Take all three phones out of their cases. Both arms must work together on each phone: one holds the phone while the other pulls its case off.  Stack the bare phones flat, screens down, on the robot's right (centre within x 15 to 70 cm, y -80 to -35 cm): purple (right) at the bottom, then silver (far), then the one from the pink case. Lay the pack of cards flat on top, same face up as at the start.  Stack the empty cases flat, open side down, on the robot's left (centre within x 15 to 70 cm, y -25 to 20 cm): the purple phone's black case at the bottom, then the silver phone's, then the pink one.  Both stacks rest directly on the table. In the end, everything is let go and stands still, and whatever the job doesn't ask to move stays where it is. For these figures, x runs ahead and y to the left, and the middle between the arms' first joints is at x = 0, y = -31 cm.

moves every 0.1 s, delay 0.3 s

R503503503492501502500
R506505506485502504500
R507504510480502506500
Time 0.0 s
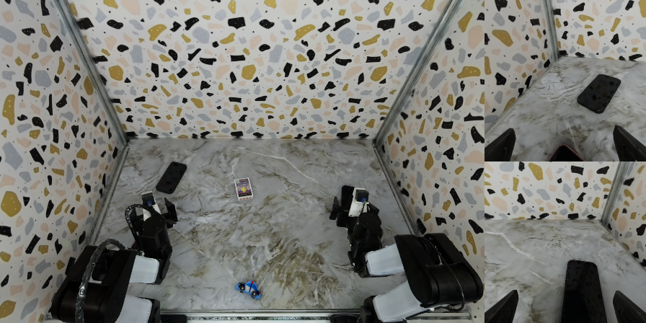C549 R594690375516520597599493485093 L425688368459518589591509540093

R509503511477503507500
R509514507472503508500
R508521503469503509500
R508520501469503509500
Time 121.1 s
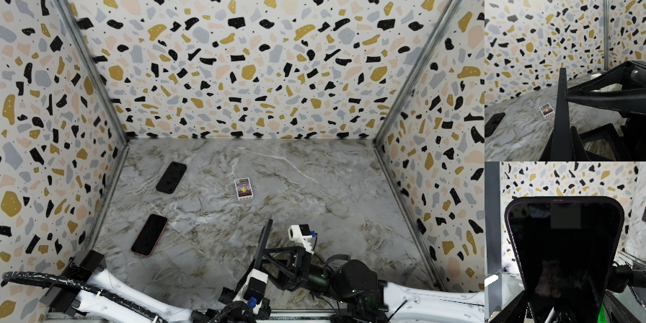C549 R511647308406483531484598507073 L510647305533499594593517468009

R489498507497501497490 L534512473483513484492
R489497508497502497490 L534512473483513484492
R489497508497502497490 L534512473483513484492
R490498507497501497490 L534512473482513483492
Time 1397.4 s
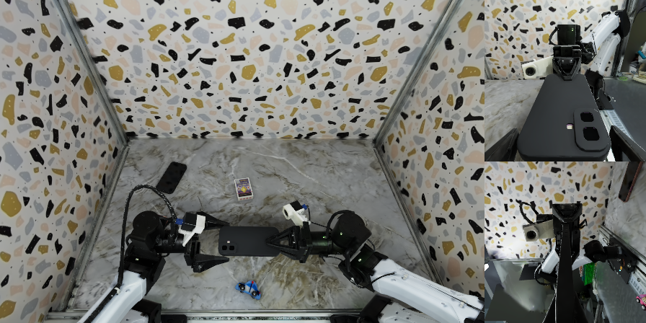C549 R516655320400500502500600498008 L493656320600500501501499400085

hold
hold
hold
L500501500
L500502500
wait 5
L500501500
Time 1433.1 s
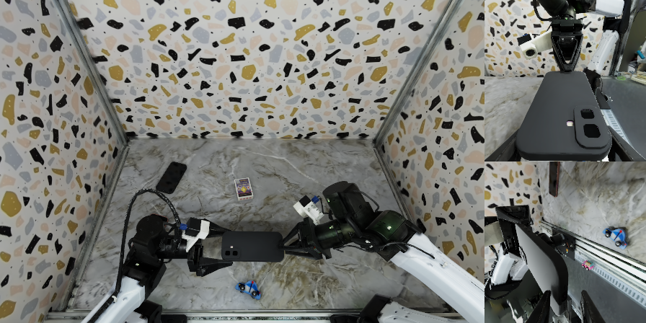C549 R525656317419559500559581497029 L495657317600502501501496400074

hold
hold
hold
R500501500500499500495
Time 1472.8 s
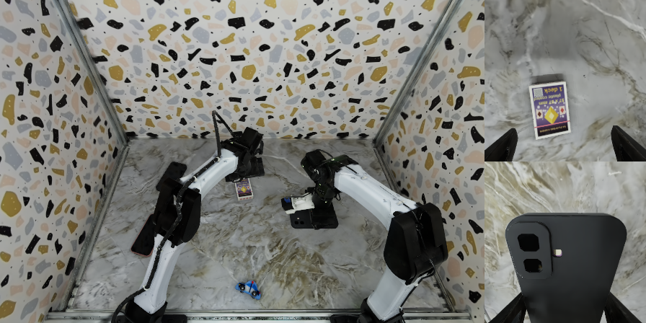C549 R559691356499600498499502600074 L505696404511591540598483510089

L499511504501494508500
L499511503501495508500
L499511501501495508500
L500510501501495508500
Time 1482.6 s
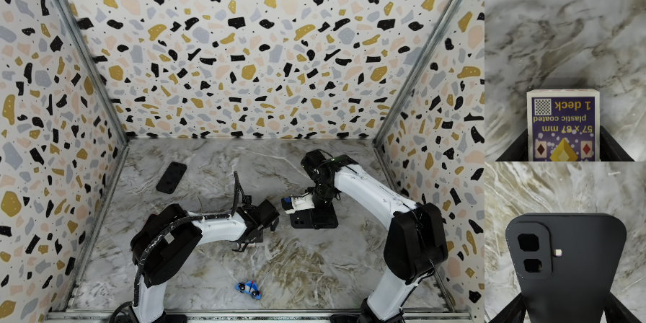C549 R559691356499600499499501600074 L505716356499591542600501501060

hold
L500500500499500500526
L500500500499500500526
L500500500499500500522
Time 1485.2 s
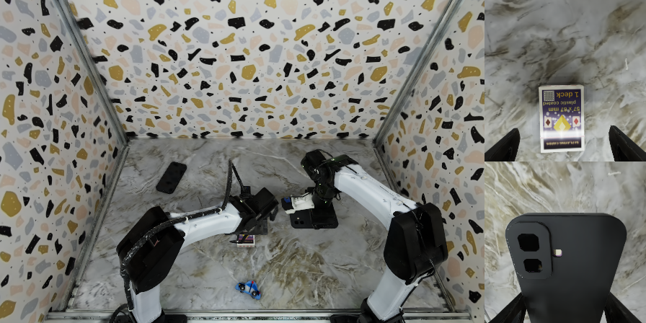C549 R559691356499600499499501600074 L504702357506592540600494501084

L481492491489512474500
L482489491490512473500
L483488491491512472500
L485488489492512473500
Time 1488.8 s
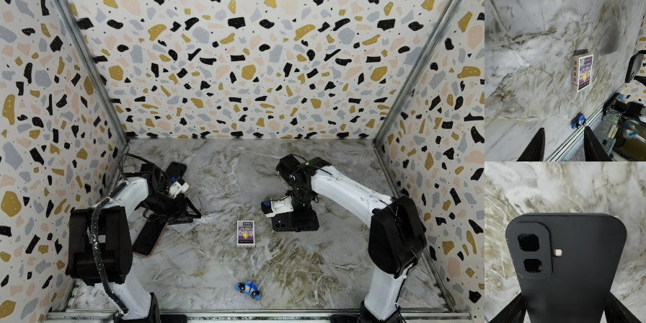C549 R543695355500600498497502600074 L464693356571571503571429502035

R458507498 L496503491498503501500
R462507498 L500502492498503502500
R460508496 L500502493498502502500
R460508495 L500502494498502502500
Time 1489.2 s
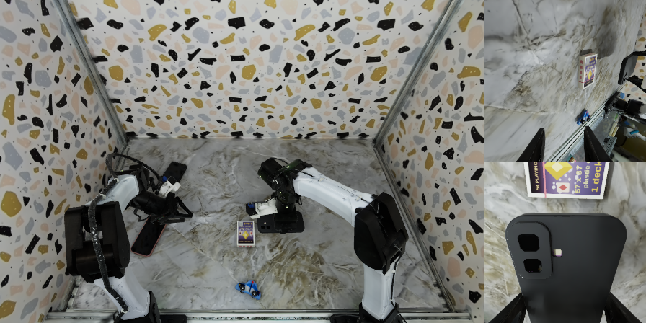C549 R531697355500600498498502600074 L457692357571570503570429501035

R464506497 L500503495498501502500
R463509495 L499503496
R463512493 L499502497
R472510494 L499502497
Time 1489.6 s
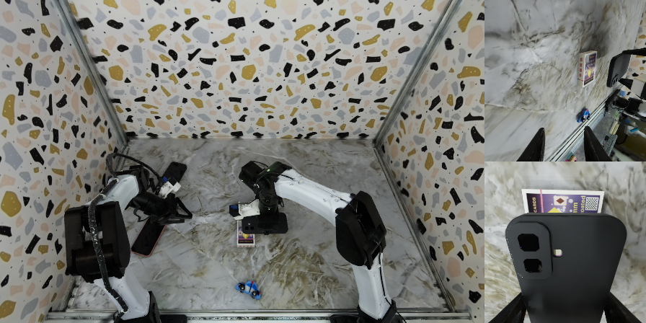C549 R518700355499600499498501600074 L457692356572570502570428500035

R479516493 L500501498
R487520493
R491522496
R493524498
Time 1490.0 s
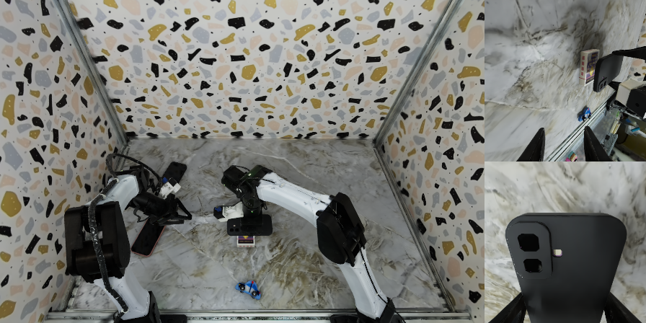C549 R507703355499600499498501600074 L457693355570571501571430501035

R495519498
R498520497
R498519496
R499518496
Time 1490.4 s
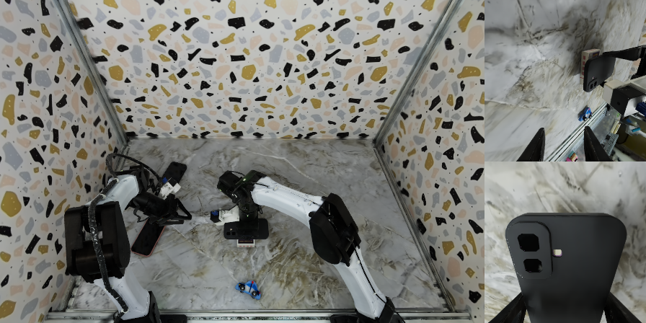C549 R505708354499600499499501600074 L457693355570571501571430501035

R499516495
R499515496
R499514495
R499515495
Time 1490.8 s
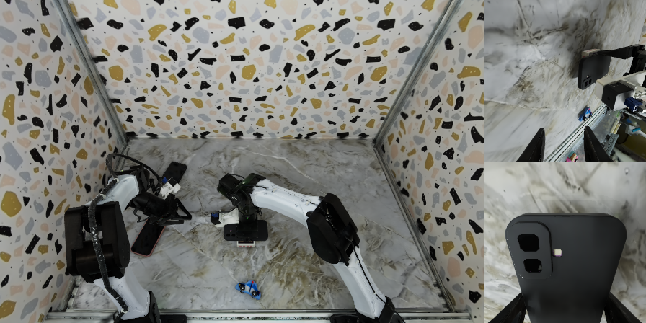C549 R504711355499600499500501600074 L457693355570571501571430501035

R500515494
R500516494
R500518494
R501520494
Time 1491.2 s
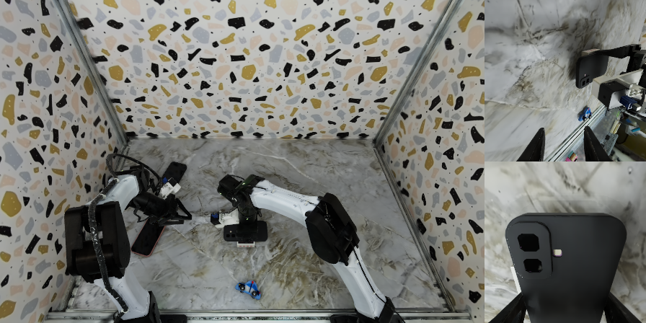C549 R504713355499600500500500600074 L457693355570571501571430501035

R501519494
R501519494
R500519494
R500519494
R500519494
R500519494
R501519495
R501519495
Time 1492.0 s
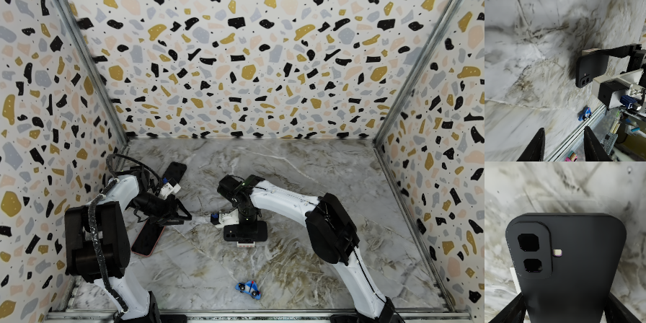C549 R504713355499600500500500600074 L457693355570571500571430501035

R501519495
R501519495
R501519495
R501518494
R501519494
R501516495
R501513495
R501510494498500498490
R501507495498500498490
R501505495498500498490
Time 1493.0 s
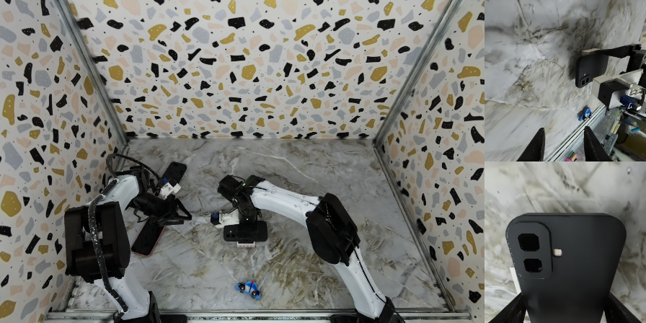C549 R504713355498600500500500600074 L457693355570571501571430501035

R501502495
R501502495
R500502495
R500502495
R500502495
R500502495
R500502496
R500502496
R500502496
R500502496
R500502496
R500502496
R500502496
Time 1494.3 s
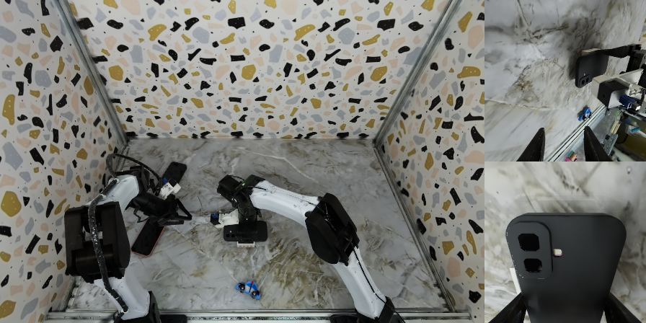C549 R504713355499600500501500600074 L457693355570571501571430501035

R501502497
R501502497
R501502498
R501502498
R501502498
R501501498
R501501498
R501501498
R501501498
R500501498
R501501498499499500517
R500501498499499500517
R501501499499499500513
R501499504
R501499504
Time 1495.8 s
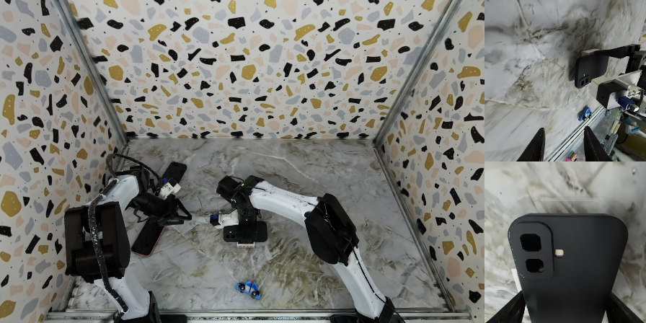C549 R504713354499600499500501600083 L457693355570571501571430501035

R501499504
R501499504
R501499504
R501499504
R500499504
R500499503
R500499503
R499499503
R499499502
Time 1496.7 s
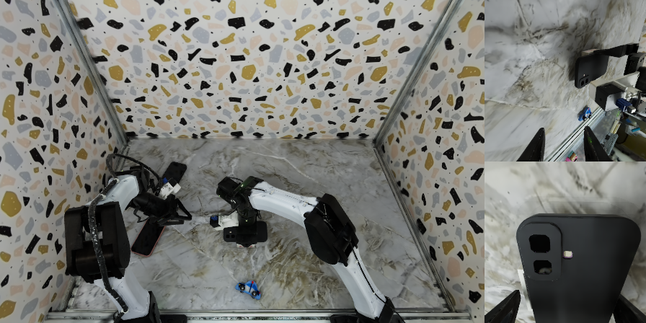C549 R504713353500600497500503600089 L457693355570571501571430501035

R499499502
R499499502
R499499502
R499499502
R499499502
R499499502
R499491502
R500483502
R500475502
R499467502
R499463502
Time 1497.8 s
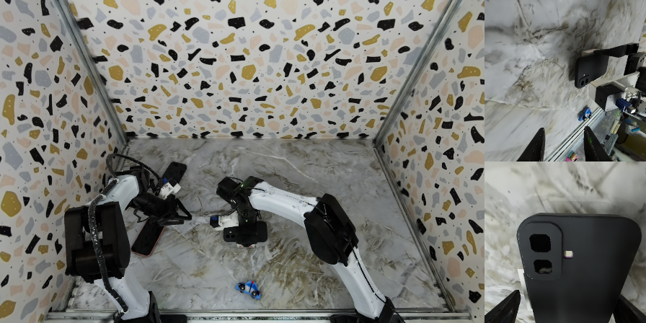C549 R504713353500600497499503600089 L457693355570571501571430501035

R500462501
R502470500
R503478499
R504485498
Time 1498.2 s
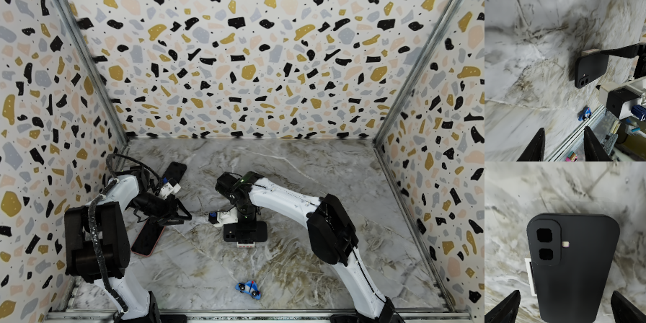C549 R503707353499600498499502600089 L457693355570571501571430501035

R502486499
R501486501
R500486501
R500487502
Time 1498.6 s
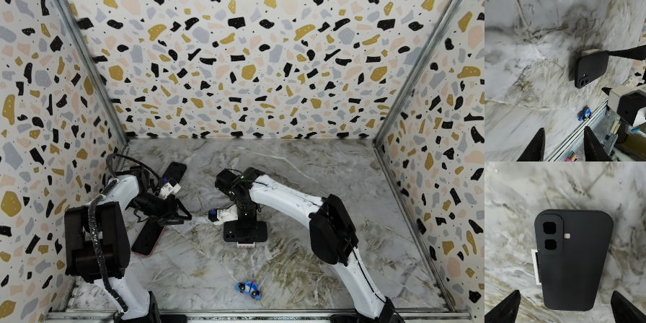C549 R504704353500600497499503600089 L457693355570571501571430501035

R500489502
R500491502
R500492502
R499493502
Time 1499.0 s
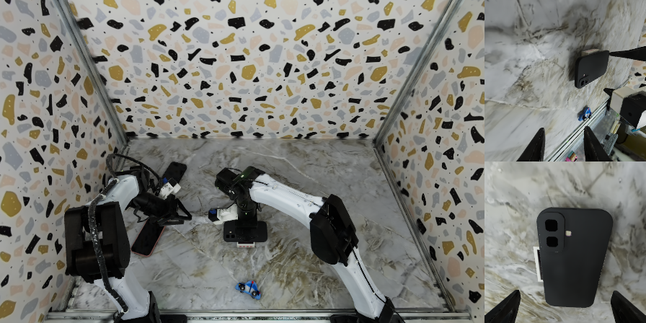C549 R504703353501600497499503600089 L457693355570571501571430501035

R499494501
R499496501
R499498501
hold
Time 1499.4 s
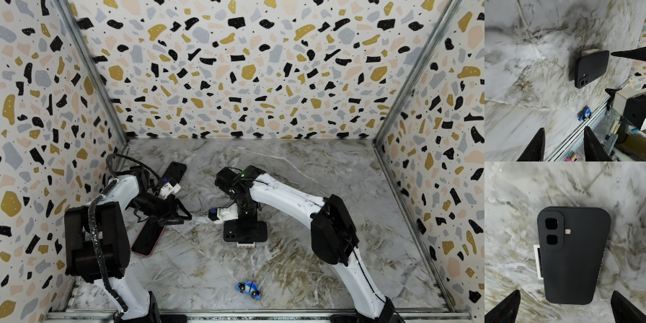C549 R504702353500600497499503600089 L457693355570571501571430501035

hold
hold
hold
R503502502499508503460
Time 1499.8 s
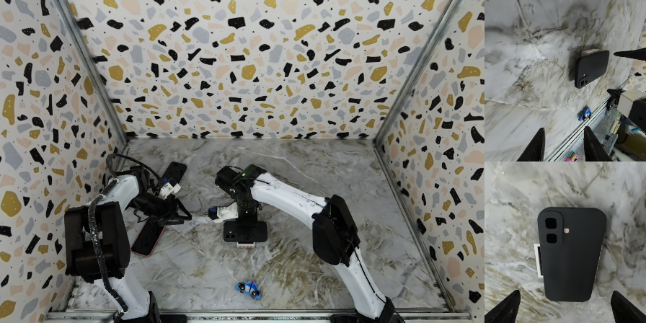C549 R504701353500600498499502600089 L457693355570571501571430501035

R506504504497515506460
R509505506495521508464
R510506506493524510484
R508507506493525512492
R506508503492525513500
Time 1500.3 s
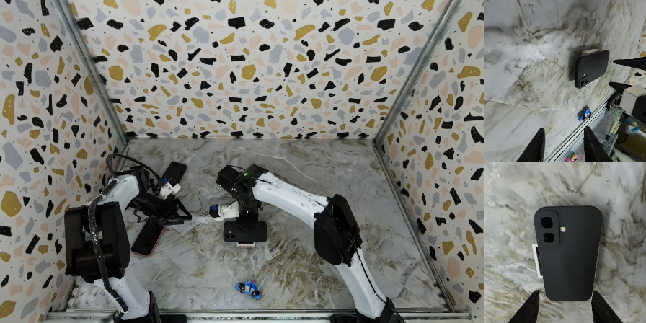C549 R505701354498600498506502600047 L457693355570571501571430501035

R504507502492525513500
R503505503492525514500
R503505502491525514500
R504505502491525514500
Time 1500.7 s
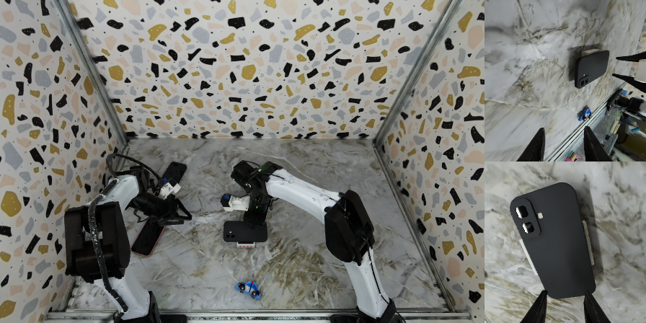C549 R510701356489599495530509595036 L457693355570571501571430501035

R504505502491525515500
R504504501491524515500
R504504501490524515500
R503503501490523515500
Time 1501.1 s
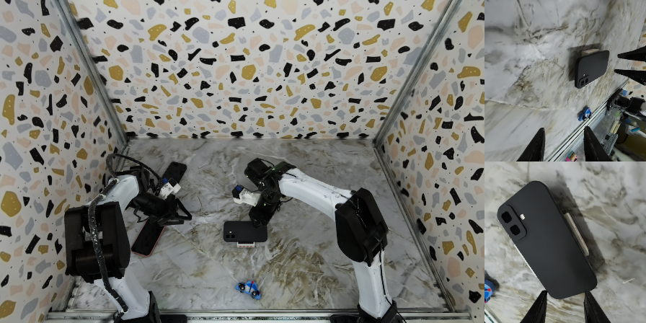C549 R514702358477597493552519583036 L457693355570571501571430501035

R504503501490523516500
R504502500490523516500
R504501499489523516500
R504500499489522517500
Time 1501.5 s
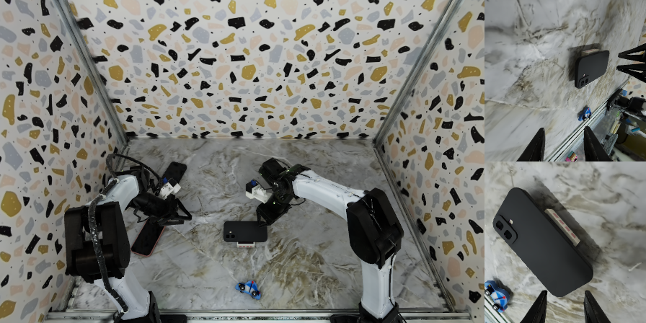C549 R518703359465593492568531566036 L457693355570571501571430501035

R504500498489522517500
R506500497488522517500
R505499496488521517500
R505498496488521518500
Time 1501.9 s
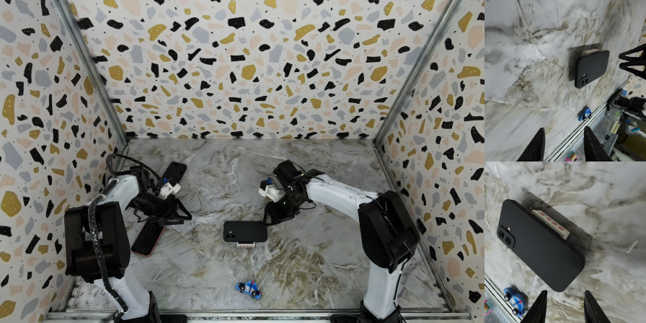C549 R523703358453588494578544544036 L457693355570571501571430501035

R505498495488520518500
R506497494488519518500
R501497497491513515500
R495502498494509512500
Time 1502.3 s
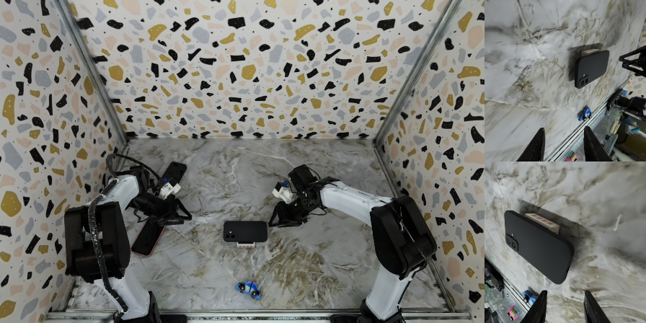C549 R528703357442582496580557519036 L457693355570571501571430501035

R489506499496505510500
R490508497497503509500
R490508497498501507500
R489508498499500506500
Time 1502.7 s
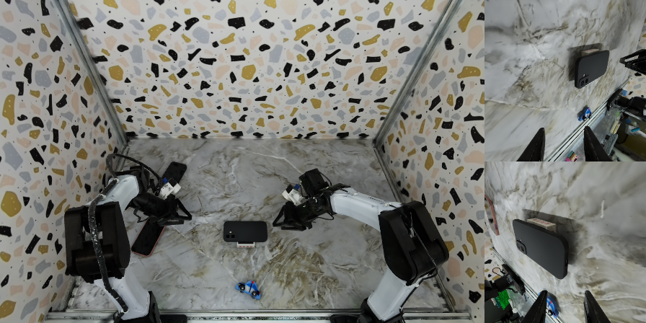C549 R531703356435576500576565502036 L457693355570571501571430501035

R489510498500499505500
R489513496499498505500
R489515495499498504500
R491515494498498504500
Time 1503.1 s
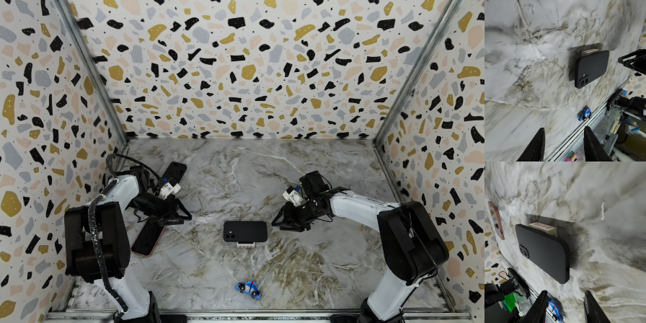C549 R530703357432573502573568498036 L457693355570571501571430501035

R493514494498498503500
R495514494497497503500
R495514494497497502500
R495514494497497502500
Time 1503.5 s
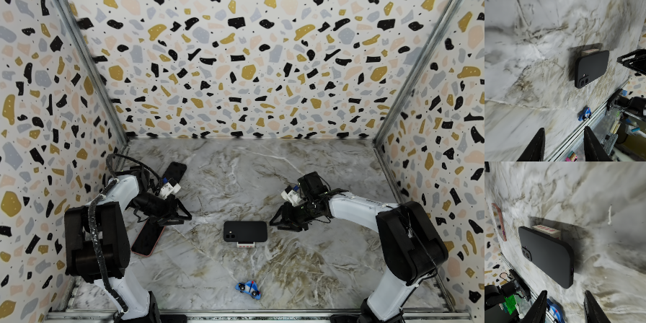C549 R528703357431572504572569499036 L457693355570571501571430501035

R495513494497497503500
R496511494498497502500
R497506496499498502500
R498501498
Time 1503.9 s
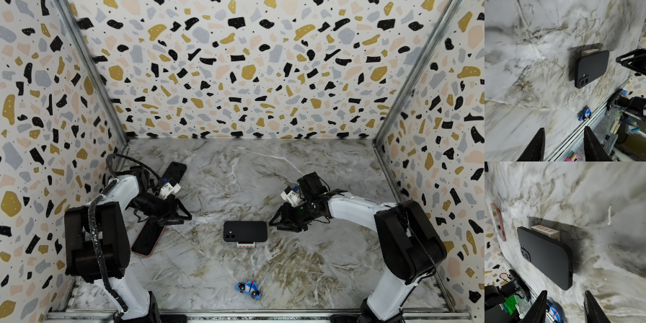C549 R528705357431572503572569498036 L457693355570571501571430501035

hold
hold
hold
hold
